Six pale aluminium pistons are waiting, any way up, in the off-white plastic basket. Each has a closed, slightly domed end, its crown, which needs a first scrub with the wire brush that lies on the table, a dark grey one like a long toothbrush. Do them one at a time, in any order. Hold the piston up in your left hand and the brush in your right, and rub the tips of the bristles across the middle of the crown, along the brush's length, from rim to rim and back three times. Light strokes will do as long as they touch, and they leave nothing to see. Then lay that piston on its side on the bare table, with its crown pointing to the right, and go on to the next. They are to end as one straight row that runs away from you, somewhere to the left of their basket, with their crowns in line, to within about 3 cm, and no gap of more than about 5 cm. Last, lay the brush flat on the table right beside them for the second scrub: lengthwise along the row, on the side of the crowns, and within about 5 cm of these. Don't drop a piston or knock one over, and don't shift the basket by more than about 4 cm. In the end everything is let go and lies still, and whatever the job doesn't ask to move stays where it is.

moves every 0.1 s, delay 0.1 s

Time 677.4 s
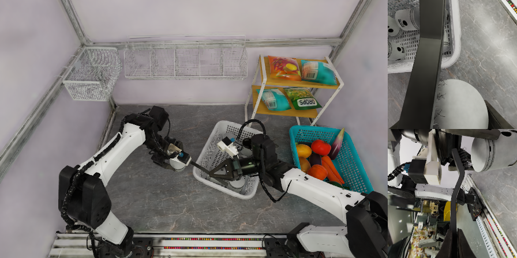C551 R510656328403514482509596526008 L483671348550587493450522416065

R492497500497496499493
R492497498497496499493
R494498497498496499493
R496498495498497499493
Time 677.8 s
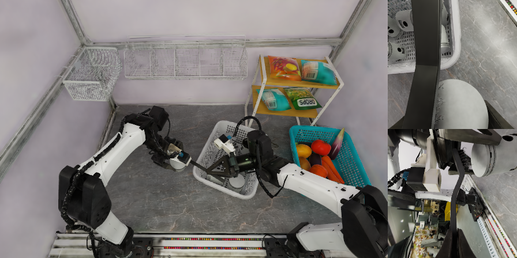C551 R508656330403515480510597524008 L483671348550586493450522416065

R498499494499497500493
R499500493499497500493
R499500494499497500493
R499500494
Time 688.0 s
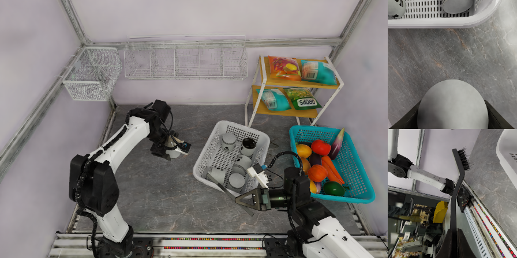C551 R532668309401515499514592536008 L475677365528596509464519409065

R498497503503501501493 L471510540508482518490
R498496502 L475507536508485516490
R498496501 L472509539508483517490
R498496500 L469509540509482518490
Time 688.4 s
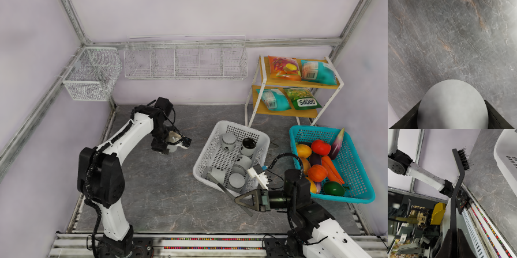C551 R532668310401515501515591538008 L470681374514598516473519406065

R498497500 L472506535508484516490
R499498500 L470508538509483517490
L468508539509482519490
L472505535508485517490
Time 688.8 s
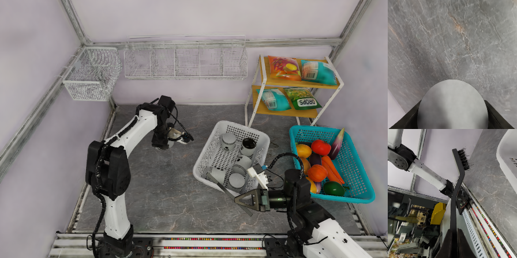C551 R531667310401515501514591539008 L465685383500598521482521404065

L469506537509483518490
L466506538509482520490
L470503532509484517490
L467505533508483519490
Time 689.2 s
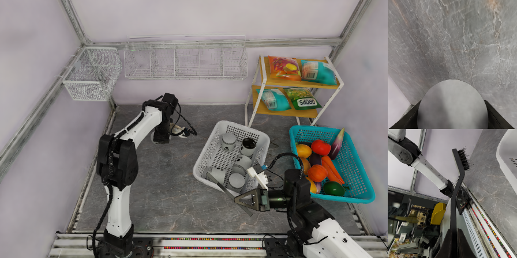C551 R531667310401515501514591539008 L461688394486596526491524403065

L464506533508482521490
L468502530508484519490
L465504530508483520490
L462504529507481522490
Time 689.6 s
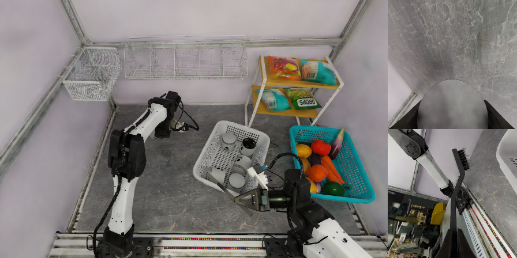C551 R531667310401515501514591539008 L456692404472592528499529404065

L466500526507484520490
L465505523506484520490
L465507517504485520490
L469502515505487518490
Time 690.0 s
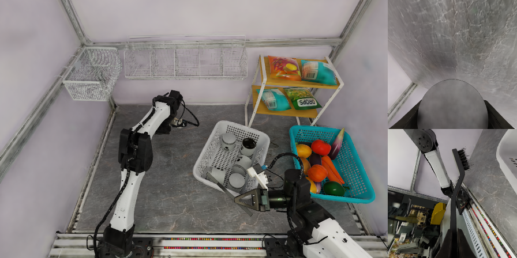C551 R531667310401515501514591539008 L451696413459587528507534406065

L473507510504490516490
L476508503502492514490
L479506505503493512490
L481506506503494511490
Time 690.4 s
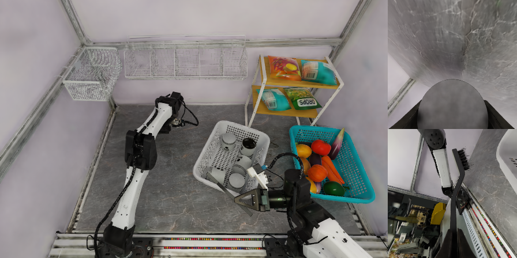C551 R531667310401515501514591539008 L448700417452583526511536407065

L482505505503495511490
L482504504503495510490
L483502504503496510490
L483502505504496510490
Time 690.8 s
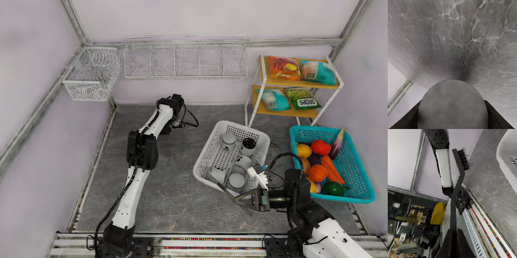C551 R531667310401515501514591539008 L448704418450583525512535407065

L484504506504496509490
L484505505503496509490
L484506504503496509490
L484507504503496509490
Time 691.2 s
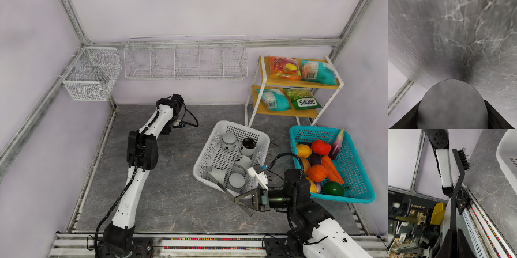C551 R531667310401515501514591539008 L448704419450583526512536408065

L484507504502496509490
L484507503502496509490
L484507502502496509490
L484507502502496509490
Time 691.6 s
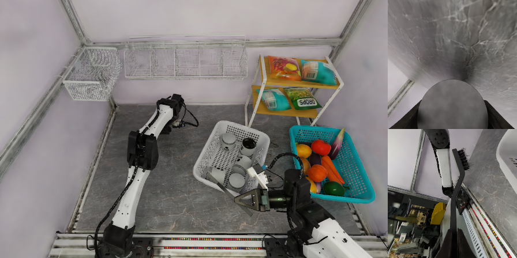C551 R531668310401515501514591539008 L448704419450582527512537408065

L484507502502496509490
L485506501501496508490
L486506499500497507490
L488505497499498505490
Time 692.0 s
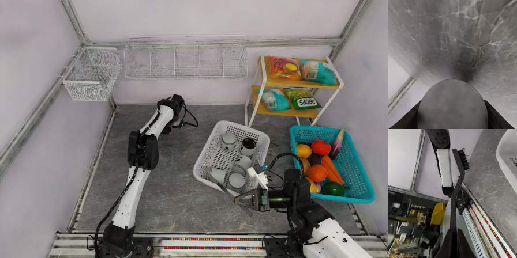C551 R531668310401515501514591539008 L446705420446580528512540409065

L491504496498499504490
L493503495497499502490
L495503495497499500490
L496502495497499500490
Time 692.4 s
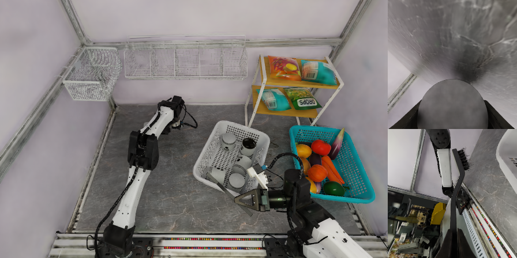C551 R531668310401515501514591539008 L444705421443577529511542410065

L498502495497500499490
L501502496497500499490
L502502496
L502501498
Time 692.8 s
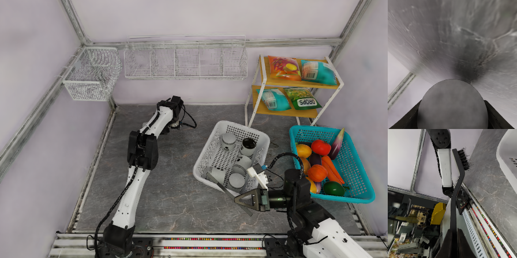C551 R531667310401515501514591539008 L443705421442577528512542410065

L502501498
L502501498
L502501497
L502501497
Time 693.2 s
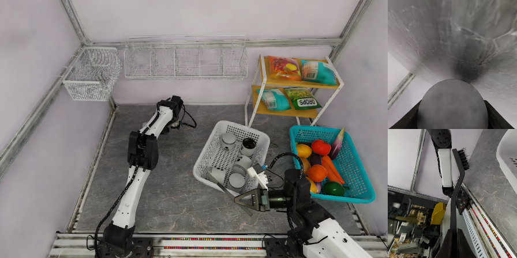C551 R531667310401515501514591539008 L443705421442577528512541410065

L502501498
L502501498
L502501498
L502501498
L502502499
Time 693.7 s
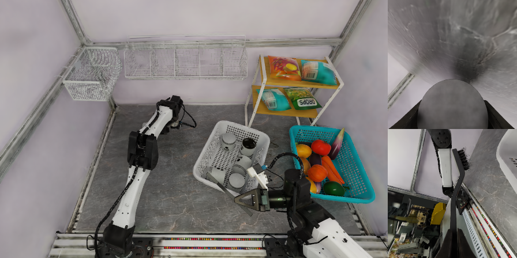C551 R531667310401515501514591539008 L443705421443577527512541410065

L502502499
L502502499499501500526
L502502499499501500526
L502500501501501500518
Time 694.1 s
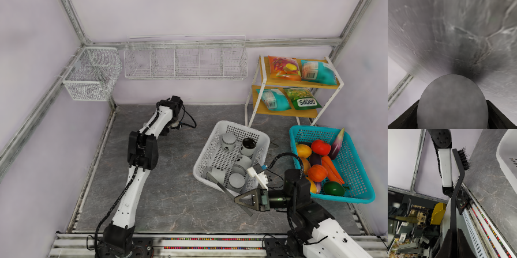C551 R531667310401515501514591539008 L443707419443579524512537408080

L502493507505501501500
L502490509506501501500
L502487508506501500500
L502487507505501500500
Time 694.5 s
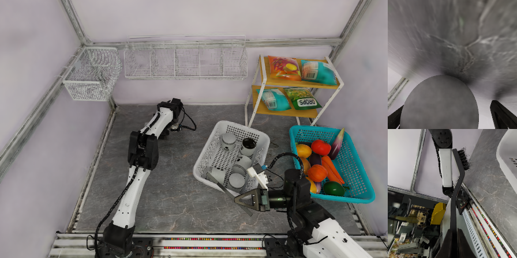C551 R531667310401515501514591539008 L443709418443579523512535407090

L502487506505501500500
L502481505505500500500
L502478504505500500500
L503469501506500500500
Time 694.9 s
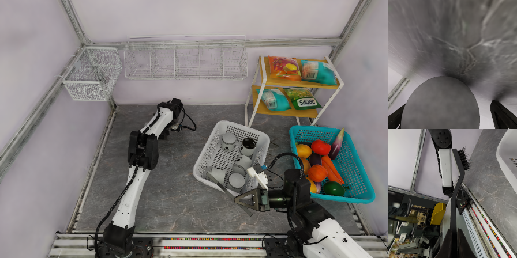C551 R531667310401515501514591539008 L443709418443579524512536408090

L504461499506500500500
L509452495508499500500
L515448493509499500500
L525453490511497497500
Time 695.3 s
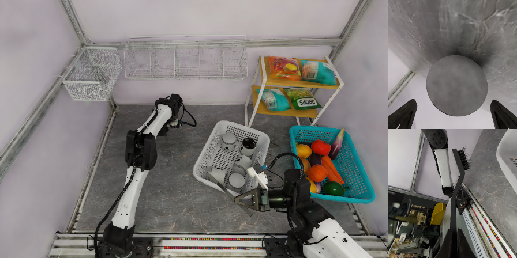C551 R531667310401515501514591539008 L444700418444578528513541410090

L531458489513495494500
L535467489514492488500
L538475488514490484500
L541482488514488480500
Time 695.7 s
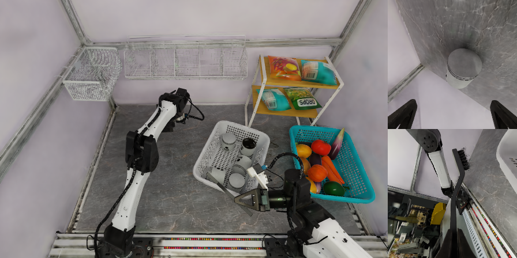C551 R531667310401515501514591539008 L454687416448578536518551416090

L544486488514487477500
L546487488515487476500
L547486489515487475500
L549483493517486474500
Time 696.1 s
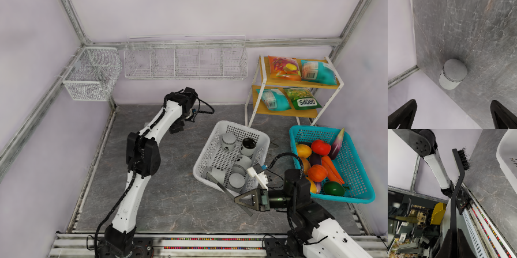C551 R531667310401515501514591539008 L466683411459582540535555424090

L550481496518486473500
L550482496518486473500
L550482495518486473500
L551482496518487473500
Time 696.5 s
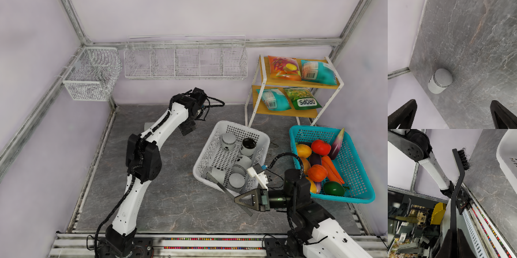C551 R531667310401515501514591539008 L479679407472583548555555437090

L552482497518487472500
L540484501514490478500
L540486502513492479500
L543488502512493480500
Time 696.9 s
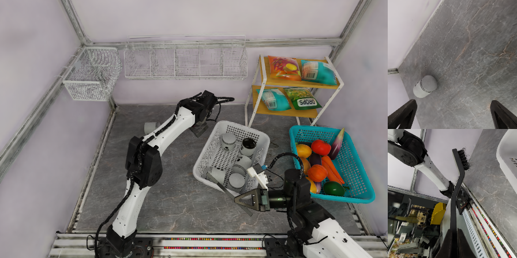C551 R531667310401515501514591539008 L492675404483581556571549449090

L546489499512493480500
L553489497511495479500
L554490496511495479500
L553491497511495479500
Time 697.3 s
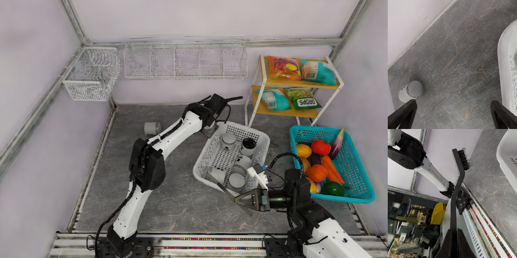C551 R531667310401515501514591539008 L504674401492578562580542457090

L540493500508496483500
L541496501508496483495
L543497501508496483495
L550499500509496482500
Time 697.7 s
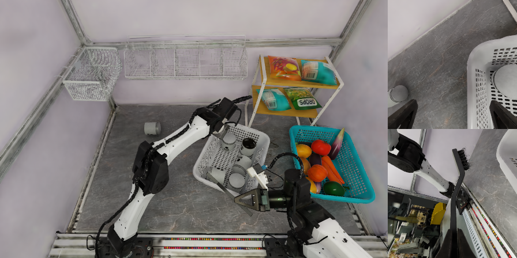C551 R531667310401515501514591539008 L515672399501575567586533461087

L544501500507497485500
L545510502505496484500
L542515505504494484500
L540514507504494484500
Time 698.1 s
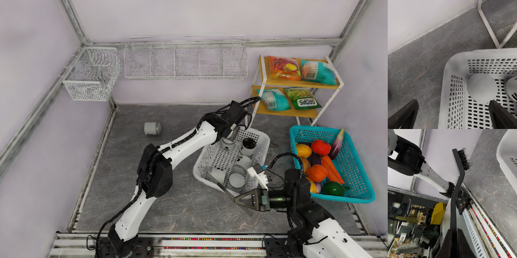C551 R531667310401515501514591539008 L527672395510571570590523464085

L533519507500494485500
L526519507498495486500
L520520508497495487500
L517520508496496489500
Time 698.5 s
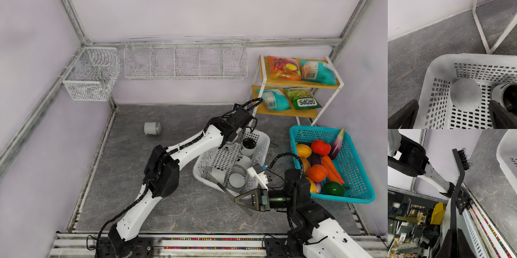C551 R531667310401515501514591539008 L533677395513571569594513469085

L516518508497497490500
L514515507498498492500
L512514506498499493500
L512515506497499493500
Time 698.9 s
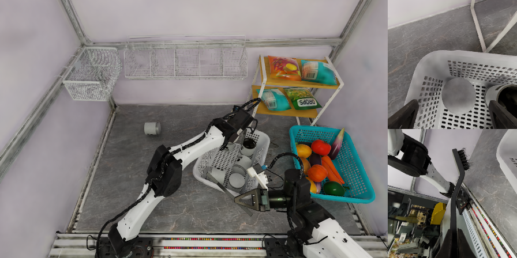C551 R531667310401515501514591539008 L535681395515573567595507471085

L511517507497499494500
L510519508497499494500
L509516508498499495500
L508512508499499495500
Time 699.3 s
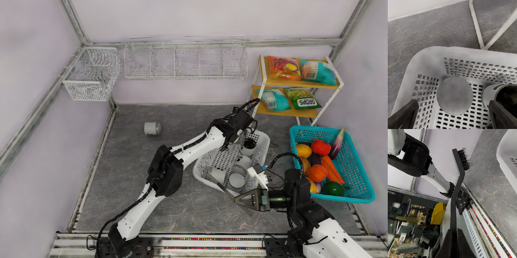C551 R531667310401515501514591539008 L536684395517575565596504471085

L508510508500499496500
L508509508500499496500
L508509508500499496500
L507509508500500496500
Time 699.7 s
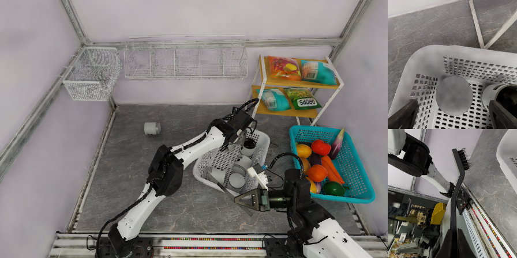C551 R531667310401515501514591539008 L536685395517575564596502472085

L507508508500500497500
L506506507
L505503505
L503499502
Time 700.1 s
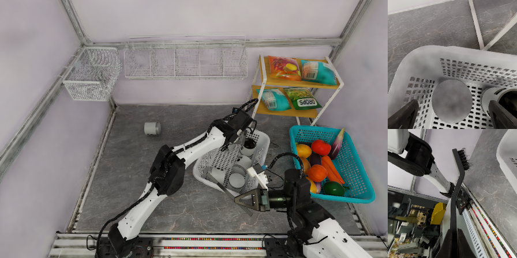C551 R531667310401515501514591539008 L538687396518575563596500472085

L502497501
L501496501
L500497501
hold
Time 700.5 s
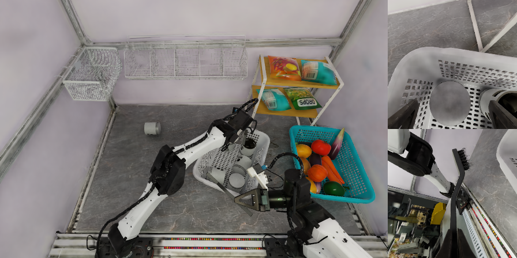C551 R531667310401515501514591539008 L538687397519575563596499472085

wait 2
L498500500
L497499501
L496499502
L496498502
L497502501
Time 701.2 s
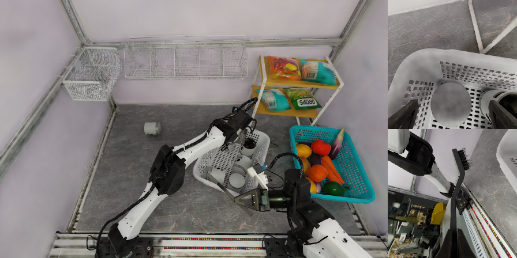C551 R531667310401515501514591539008 L538687397519575564596499472085

L498505500
L499513499
L499521497
L498517497
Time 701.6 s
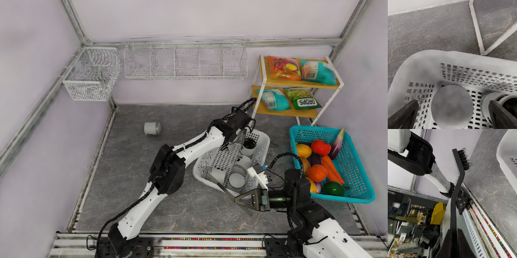C551 R531667310401515501514591539008 L538689398519575564596498473085

L499513498
L500509500
L499512499
L499511498
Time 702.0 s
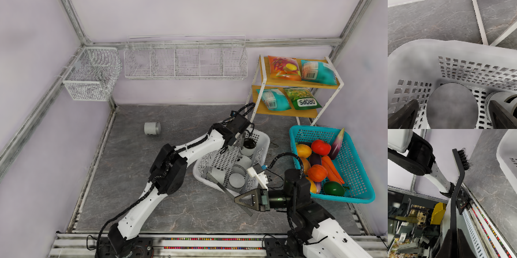C551 R531667310401515501514591539008 L537694398519575563596499473085

L499509499
L499510499
L498511498
L498511498
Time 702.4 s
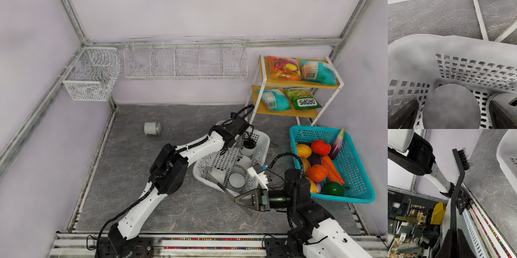C551 R531667310401515501514591539008 L538696398520574564596498473085

L497512497
L497509497
L497509497
L497506497
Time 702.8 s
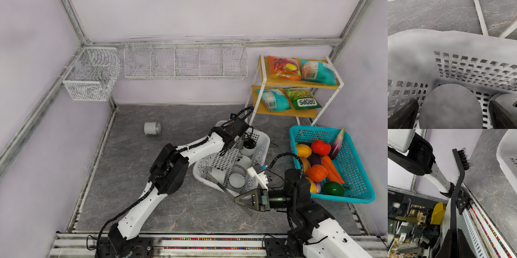C551 R531667310401515501514591539008 L538698398520574564596498473085

L497506498
L497506497
L497506497
L497505497
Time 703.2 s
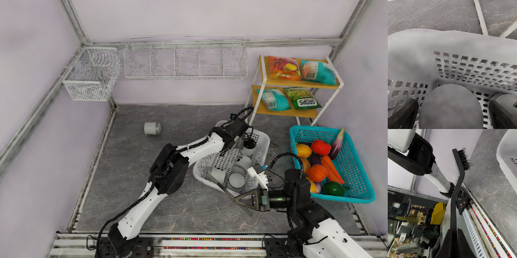C551 R531667310401515501514591539008 L538698398520574564596498473085

L498502498
hold
L500498500
L500497500
